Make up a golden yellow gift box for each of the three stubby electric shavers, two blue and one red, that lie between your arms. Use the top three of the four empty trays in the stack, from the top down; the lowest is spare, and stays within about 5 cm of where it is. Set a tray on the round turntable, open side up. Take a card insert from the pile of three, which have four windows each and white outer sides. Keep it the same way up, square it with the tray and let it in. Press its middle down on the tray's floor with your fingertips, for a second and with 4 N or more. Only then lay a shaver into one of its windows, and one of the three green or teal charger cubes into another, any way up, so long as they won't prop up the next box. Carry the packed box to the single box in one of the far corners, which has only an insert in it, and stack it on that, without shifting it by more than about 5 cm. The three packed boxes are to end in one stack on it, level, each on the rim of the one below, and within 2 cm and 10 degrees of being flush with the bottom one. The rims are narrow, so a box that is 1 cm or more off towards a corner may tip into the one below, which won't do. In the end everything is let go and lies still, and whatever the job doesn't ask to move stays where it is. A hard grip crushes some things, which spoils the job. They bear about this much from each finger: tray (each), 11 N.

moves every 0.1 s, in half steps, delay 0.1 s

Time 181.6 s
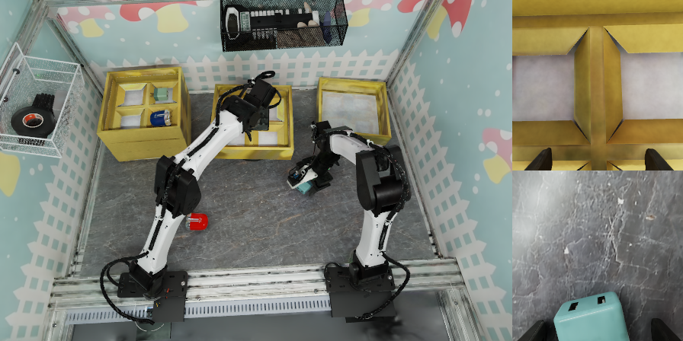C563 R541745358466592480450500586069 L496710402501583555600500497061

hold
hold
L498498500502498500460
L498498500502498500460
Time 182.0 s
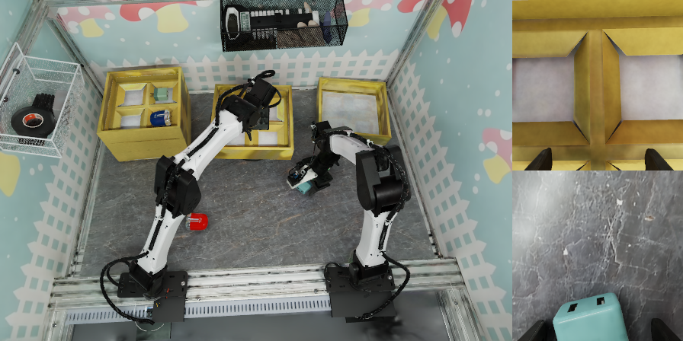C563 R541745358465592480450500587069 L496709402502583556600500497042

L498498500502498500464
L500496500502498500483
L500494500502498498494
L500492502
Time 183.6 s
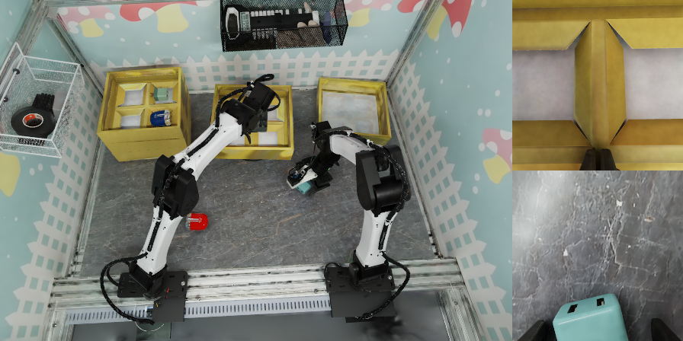C563 R541745358465592480450500587069 L495712402502583556600500497002

L495554482483502509500
L493560478479502509500
L493562478479502511500
L491568475477502511500
L492572473477502513500
L490578471475504513500
L490582469473504514500
L490584467473504514500
L490582467473504514500
L490582467473504514500
L490582469473504514500
L488582469473504514500
L488582469473504514500
L490580469473502512500
L490578471475502513500
L490578471475502513500
L490578471475502513500
L490578471475502513500
L490578471475502513500
L488578471475502513500
L488578471475502513500
L490578471475502513500
L490578471475502513500
L490578471475502513500
L490578471475502513500
L490578471475502513500
L488578471475502513500
L490578471475502513500
L488578471475502513500
L490578471475502513500
R502500500500498500463 L493558480481502511500
R502500500500498500463 L499538486488502507500
R500500500500500500481 L502514496496502502500
R500500500500500500488 L508490504504500498500
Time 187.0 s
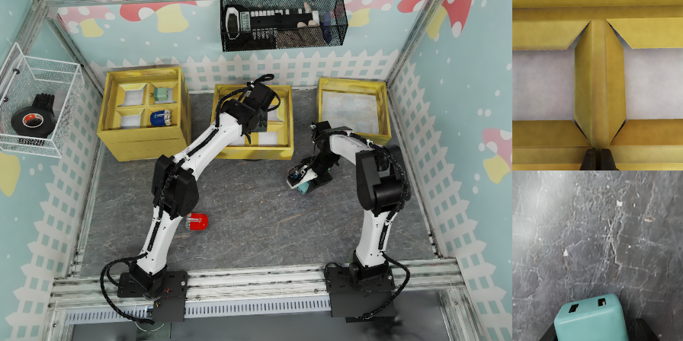C563 R541745358465592480450500587046 L495712402502583556600500497002

R502500500500500500488 L507468510510500495500
R502500500500500500488 L509442517517500491500
R504476500 L500414506516498493500
R506454502 L492384494516498493500
R514416499500502502490 L479360477514502493500
R520382501504506502490 L468346462514506493500
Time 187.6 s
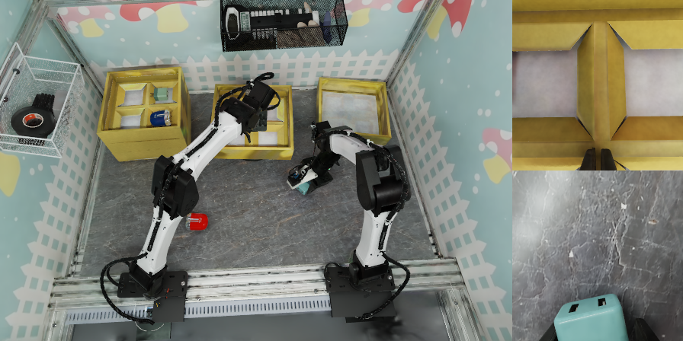C563 R541744357466591478450502586045 L494709401501583556600500497002

R525368491508512506490 L461368448514516493500
R529368484507518508490 L463400442512526493500
R528378474505520510490 L466438438508534494500
R517410479504516508490 L484454471510528493500
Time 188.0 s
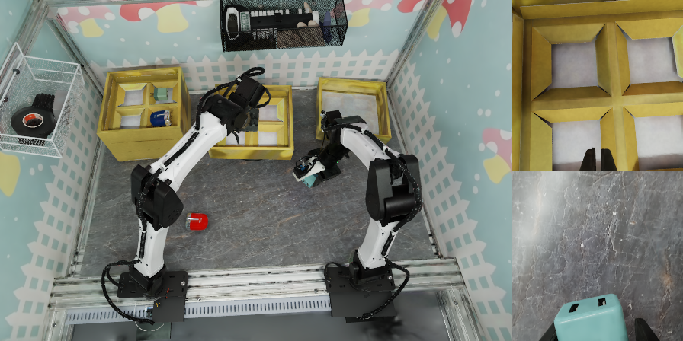C563 R545726356462591483454497589045 L487696389506584555599500489002

R503410488504518508490 L489460479513530491500
R490404495504522508490 L491458477513532491500
R486388501506526508490 L484458463511536491500
R488404499506522508490 L491444479515530489500
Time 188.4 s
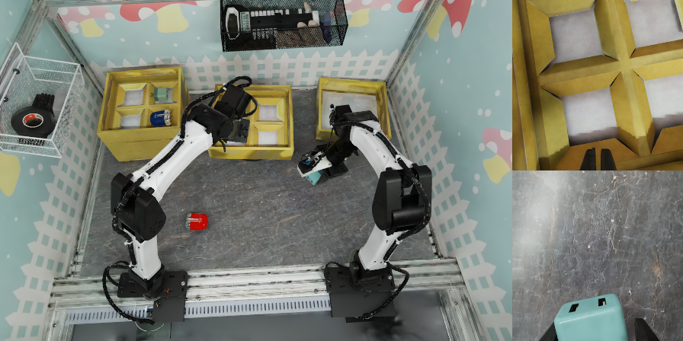C563 R545716356459590487461496592045 L482699381512586549597500476002

R480406501506522508490 L491440479517532487500
R470408504502522508490 L491446475517534489500
R461398514504524508490 L484456461513538491500
R465412510504520508490 L492454473515530491500
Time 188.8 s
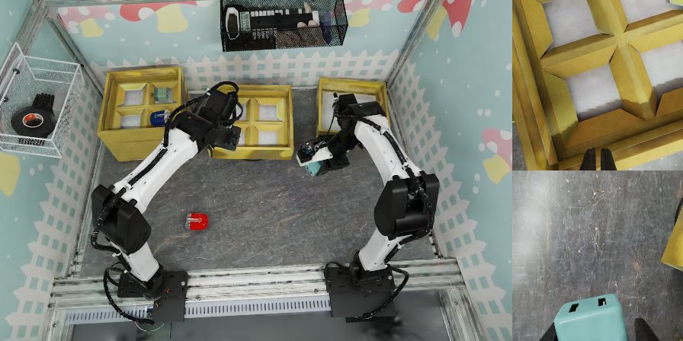C563 R543706357457590492468493594045 L478697376518586547594499465002

R461426514502524508490 L491454475515532491500
R457436519500526508490 L490460473515534491500
R444428535502528508490 L482466463512538493500
R456442531502524508490 L489462475512532493500
